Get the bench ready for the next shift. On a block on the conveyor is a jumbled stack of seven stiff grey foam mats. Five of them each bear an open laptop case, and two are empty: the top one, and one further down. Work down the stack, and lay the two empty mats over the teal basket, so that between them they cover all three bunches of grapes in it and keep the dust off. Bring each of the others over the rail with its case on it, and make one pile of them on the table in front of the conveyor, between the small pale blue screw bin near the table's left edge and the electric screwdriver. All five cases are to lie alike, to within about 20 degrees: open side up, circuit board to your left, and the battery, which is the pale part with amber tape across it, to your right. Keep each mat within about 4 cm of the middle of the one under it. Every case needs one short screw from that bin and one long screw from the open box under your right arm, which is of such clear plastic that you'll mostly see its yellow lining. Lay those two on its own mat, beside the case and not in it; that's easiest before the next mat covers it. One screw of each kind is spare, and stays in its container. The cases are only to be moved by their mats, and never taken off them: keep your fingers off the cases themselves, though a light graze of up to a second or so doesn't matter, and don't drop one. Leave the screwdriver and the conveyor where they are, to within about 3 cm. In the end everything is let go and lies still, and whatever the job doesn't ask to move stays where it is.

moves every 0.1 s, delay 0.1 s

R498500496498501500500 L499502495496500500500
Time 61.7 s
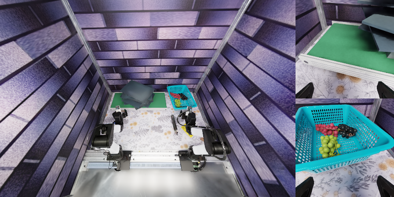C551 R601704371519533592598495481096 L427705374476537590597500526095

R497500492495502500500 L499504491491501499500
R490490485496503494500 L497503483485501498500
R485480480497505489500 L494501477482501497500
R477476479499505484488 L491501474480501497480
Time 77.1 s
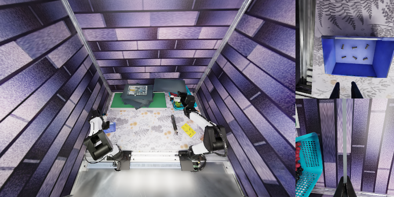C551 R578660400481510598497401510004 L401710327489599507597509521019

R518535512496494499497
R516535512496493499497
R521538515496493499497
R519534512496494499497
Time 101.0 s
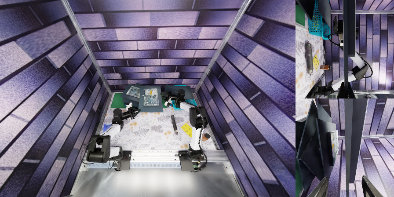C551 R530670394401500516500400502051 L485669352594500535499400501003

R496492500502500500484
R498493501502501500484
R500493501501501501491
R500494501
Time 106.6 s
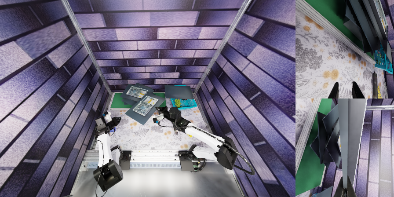C551 R518661351436526572483403519004 L436687341534558573569431523021

R515479480502524505498 L483523484484498512500
R518480478502526506498 L482522483483499513500
R521482476502529506498 L480523482481500514500
R522481485503527507498 L484520483483500511500
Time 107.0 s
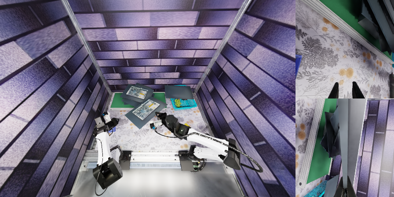C551 R518663341451531582482405525004 L430691339523571567579446530021

R520485481503527508498 L484520482482501511500
R521487481504530509498 L484522480481502512500
R521485487505528509498 L486519482483502509500
R515492485506526508498 L486520481481503510500
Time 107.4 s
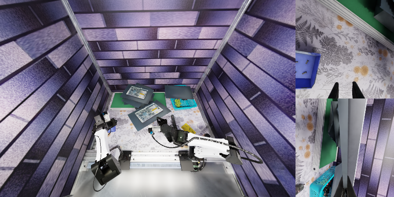C551 R520667331466532588485405529004 L424695337514581557586462533021

R513499484507527508498 L484520480479504510500
R512496489507524507498 L487517482482503508500
R508501488509521506498 L487519480480505508500
R508505489510520506498 L487520478478507509500
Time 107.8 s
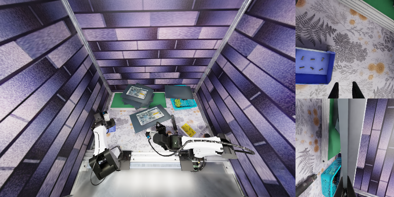C551 R520672325478533592489406531004 L420698335507588548591475534021

R504511490512520505498 L484522477475509509500
R501516490513518504498 L483523476473510509500
R505504495513515504498 L490518478478508506500
R505502498515513504498 L490518479480508505500
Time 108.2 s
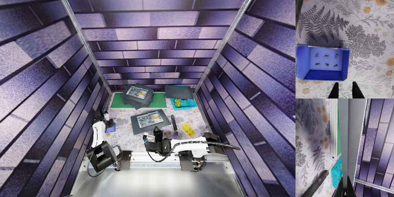C551 R517686319491535593494406534004 L413703333499596529596493528021

R501501499516511504498 L489519479481508504500
R497500499517509502498 L489519481481508503500
R494507498517507499498 L494517482484505500500
R493509499517506498498 L498513483487502498500
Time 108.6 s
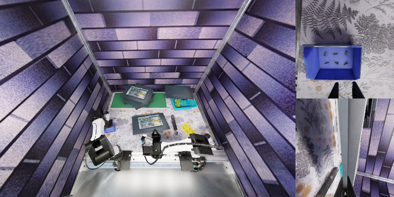C551 R516694318498534594500406534003 L410707332496598519598500520021

R491509499517505497498 L501511483489499497500
R489510500517504495498 L503509484490498496500
R488510500516502493498 L504507485491498496500
R490502502516500492498 L504506485492498496500
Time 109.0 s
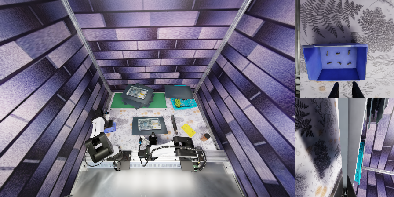C551 R512706316507532594505405532003 L409708332495599516598502518021

R491500503515499490498 L505505485492497496500
R490498503514498489498 L505506485492497496500
R490496504513497488498 L505505487493497496500
R491495504512496489498 L504504490495498497500
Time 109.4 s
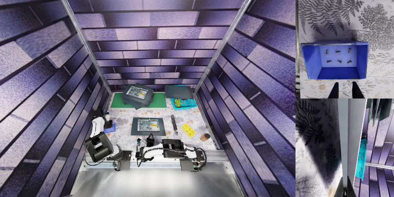C551 R509714316514528595505404527003 L409709330496599512598501518021

R493493504510496491498 L503502494497498498500
R494493503509496492498 L501500497
R496493503507496492498
R498495502506497492498
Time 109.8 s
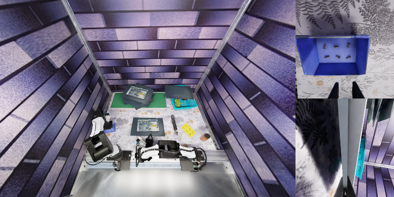C551 R507716316516525595503403525003 L410710328498600509598500520021

R498500502502497494509
R498506501499498496500
R498506501499498497500
R500508501496498498514
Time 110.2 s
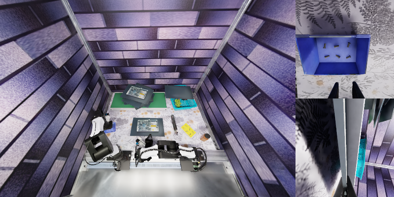C551 R506718315515527595503404527005 L410710328498600509598500520021

R501509501495499498500
R503508501494499497496
R503499501496498494490
R504495502497497493500
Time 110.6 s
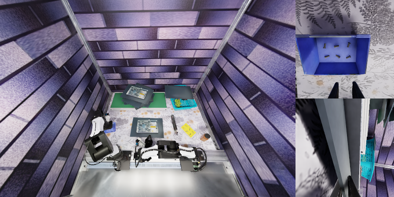C551 R505723315514533593508406532008 L410710328498600509598500520021

R503499502495499496500
R503503502494499497500
R503505502493500499500
R504505502493500499500
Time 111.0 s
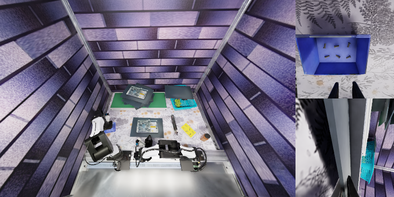C551 R505724315513536593506407535008 L410710328498600509598500520021

R504505502494501499500
R504504502495502499500
R504504502496502499500
R505504501496502499500
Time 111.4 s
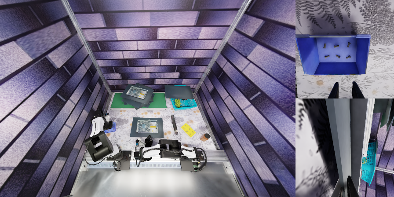C551 R505724315512537592506407537008 L410710328498600509598500520021

R505503501496502499500
R505503501497502499500
R504502501497502499500
R504503501498502499500
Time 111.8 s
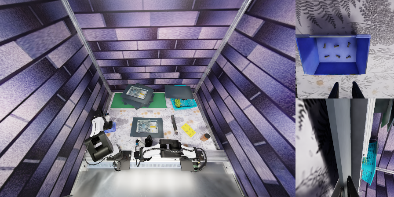C551 R505724315512538592506408538008 L410710328498600509598500520021

R505503501
R504503501
R504502501498502499518
R504502501498501499518
R503496501502499497511
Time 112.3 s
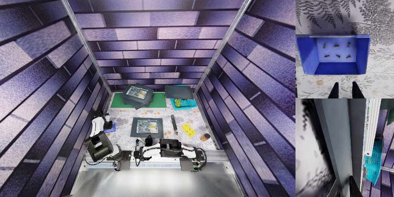C551 R506726315514544589510410543020 L410710328498600509598500520021

R501493500505497495500
R501493500505496495500
R501493500505496495500
R502493495505497494500
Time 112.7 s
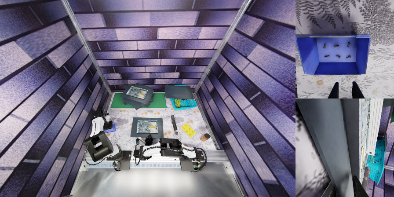C551 R506727315515545588512411544026 L410710328498600509598500520021

R503493491504498494500
R503491481504500495500
R501490471504500496500
R506488472499501500500
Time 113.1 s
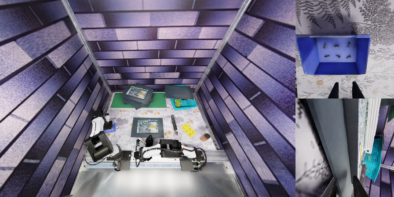C551 R507724312516543589509410542026 L410710328498600509598500520021

R515487477493502503500
R529485491487505505500
R536480499484508508500
R531482503484508509500
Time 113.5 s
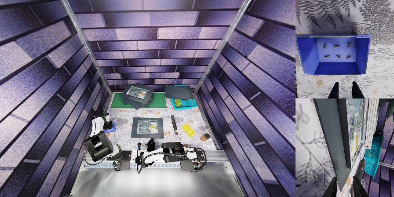C551 R514718306516548586512412547026 L410710328498600509598500520021

R530489505483508508500
R533496506482507507500
R533498505482506506500
R532497506482506507500
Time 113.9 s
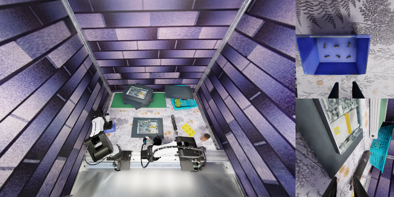C551 R527713310520561577523421556026 L410710328498600509598500520021

R530497506482505508500
R529499506482504507500
R530499506481504507500
R530500506481503508500
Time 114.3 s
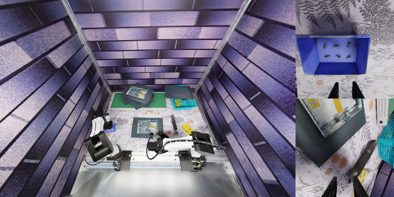C551 R540710313521573565535432564026 L410710328498600509598500520021

R528501505482502507500
R528502505481501508500
R527502506480501508500
R525503505481500508500
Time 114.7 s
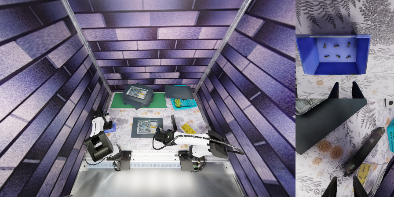C551 R552709317521582553545443569026 L410710328498600509598500520021

R524503506482499509500
R525504506481498510500
R522504506483497510500
R521503507484498511500
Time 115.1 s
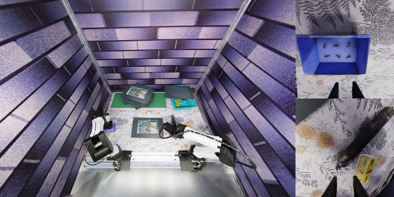C551 R565708320519591538556458572026 L410710328498600509598500520021

R521503508485498511500
R526503511485500512500
R514502507490497510500
R511501509491497511500
